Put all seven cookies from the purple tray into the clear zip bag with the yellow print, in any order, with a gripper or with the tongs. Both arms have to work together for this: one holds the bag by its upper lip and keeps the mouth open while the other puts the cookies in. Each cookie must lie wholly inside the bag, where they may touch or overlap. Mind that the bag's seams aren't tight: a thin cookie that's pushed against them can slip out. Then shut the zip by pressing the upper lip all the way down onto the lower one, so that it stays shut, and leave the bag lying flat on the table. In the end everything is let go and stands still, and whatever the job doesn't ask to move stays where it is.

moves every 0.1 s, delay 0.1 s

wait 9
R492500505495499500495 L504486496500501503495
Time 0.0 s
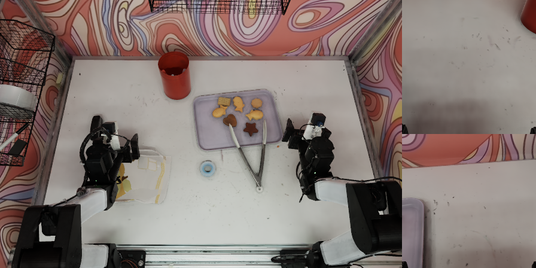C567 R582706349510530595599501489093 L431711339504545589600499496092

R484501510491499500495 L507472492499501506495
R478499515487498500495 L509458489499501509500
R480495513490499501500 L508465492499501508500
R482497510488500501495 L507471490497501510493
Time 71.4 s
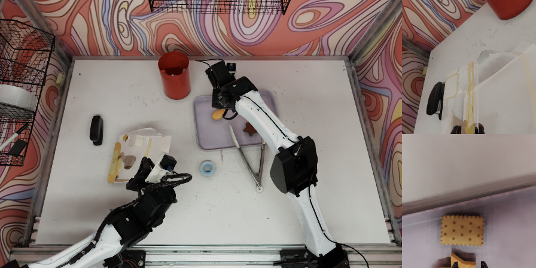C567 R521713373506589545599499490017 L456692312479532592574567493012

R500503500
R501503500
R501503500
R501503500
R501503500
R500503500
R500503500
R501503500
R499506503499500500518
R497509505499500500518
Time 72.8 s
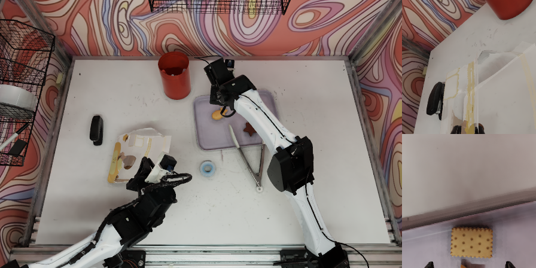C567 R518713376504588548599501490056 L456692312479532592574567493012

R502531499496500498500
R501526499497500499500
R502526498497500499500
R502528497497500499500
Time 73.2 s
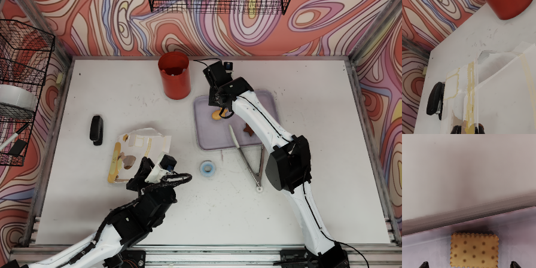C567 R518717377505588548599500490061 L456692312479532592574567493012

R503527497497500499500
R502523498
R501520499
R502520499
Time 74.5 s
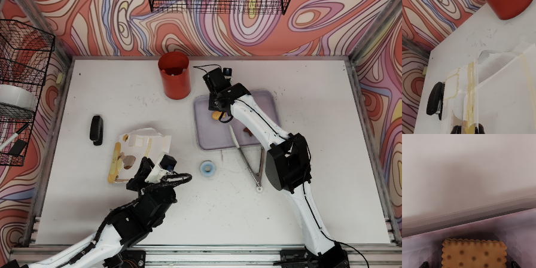C567 R518724376505588547599500490061 L456692312479532592574567493012

R501509498
R501508497
R500508497
R500508496
R501508497
R501508497
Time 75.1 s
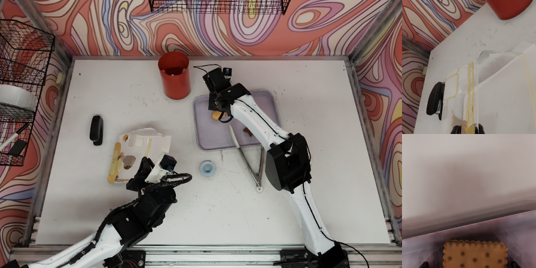C567 R518724377505588547599500490061 L456692312479532592574567493012

R501507497
R501507497
R501507497
R500507497
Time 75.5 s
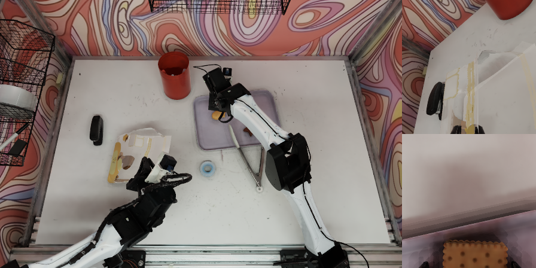C567 R518724377505588547599500490061 L456692312479532592574567493012

R500508497498500499495
R501507497498500499495
R501507497498500499495
R501507496497500499495
R501507496497499499495
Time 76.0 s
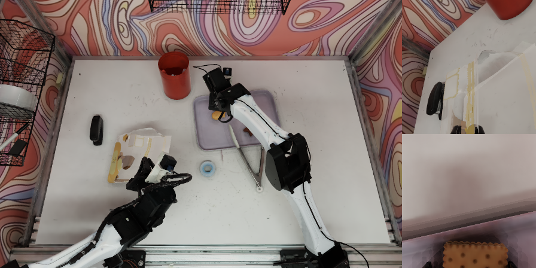C567 R518724377505588547599500490057 L456692312479532592574567493012

R501507496497499499495
R501507495497499499495
R501507495497500499495
R502507496498500499495
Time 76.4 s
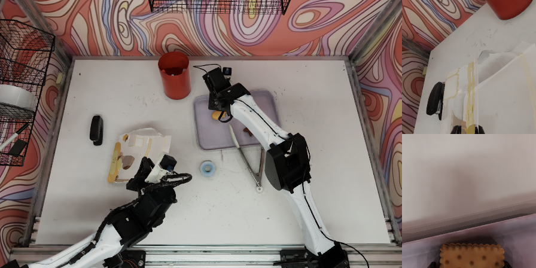C567 R518724377505588548599500490049 L456692312479532592574567493012

R502506496498500499495
R502507495497500499495
R502507494497500499495
R502507494497499499495
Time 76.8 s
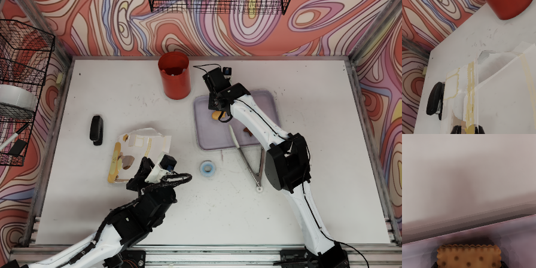C567 R518724377505588548599500490045 L456692312479532592574567493012

R502507495497499499495
R502507494497500498507
R502507494497500499500
R502492494497500499500
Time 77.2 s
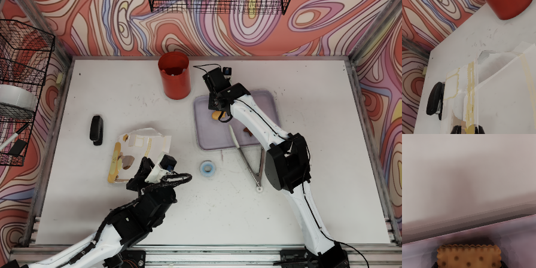C567 R518724377505588548599500490045 L456692312479532592574567493012

R503478495497500499500
R504465490
R507453484
R506455488
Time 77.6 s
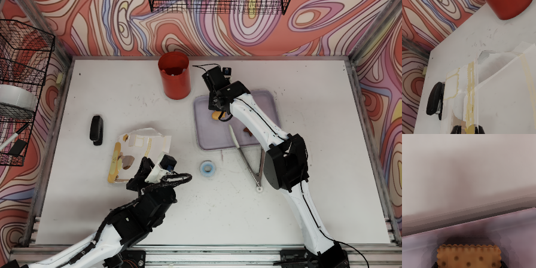C567 R518724376506590544599498490045 L456692312479532592574567493012

R505456492
R502457497504500502500
R500457500506500503500
R500456502506500503500
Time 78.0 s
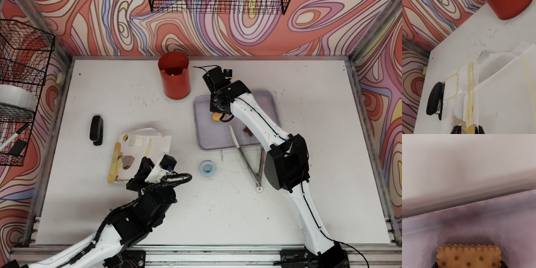C567 R520723373508591540599496490045 L456692312479532592574567493012

R500456502506500503500
R499458503507500504500
R497460507508500504500
R496467507508500504500
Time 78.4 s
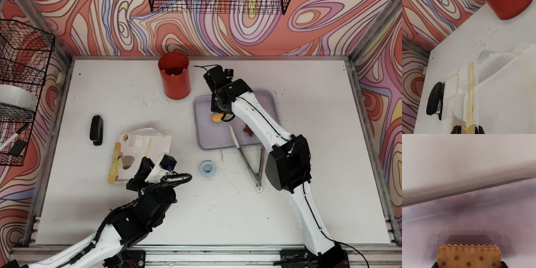C567 R521719372508591540599495490045 L456692312479532592574567493012

R497482506505500502500
R498497505
R499505503
R499506502
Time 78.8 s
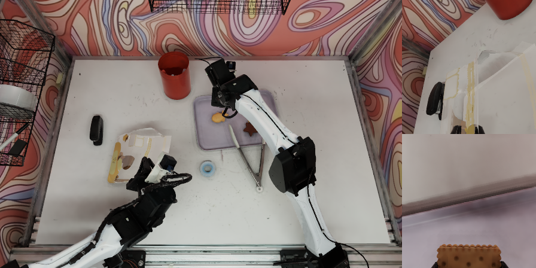C567 R520711373505589545600499490045 L456692312479532592574567493012

R499506502
R500506502
R500507501
R500508500
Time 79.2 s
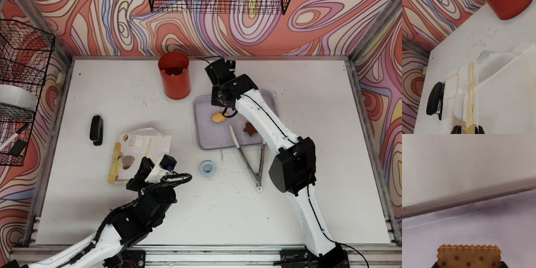C567 R520710373505589546600500490045 L456692312479532592574567493012

R501509500
R501509499
R501507499
R500503499
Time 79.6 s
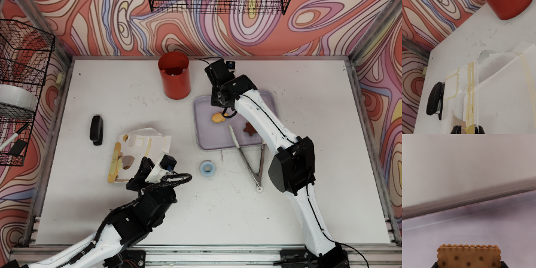C567 R520712374506589545599499490045 L456692312479532592574567493012

hold
hold
R493497489501492501500
R486494478502485503500
R480487469502478504500
